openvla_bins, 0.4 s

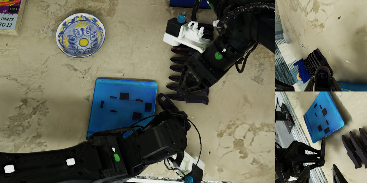R 102 -13 762, -53 56 64, 53 -37 76, 39. L 85 64 801, 52 -31 79, -56 57 59, 26. Camera 860, -4 -31 -95

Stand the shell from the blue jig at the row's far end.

123 133 134 128 128 128 105 128 128 128 127 128 128 0
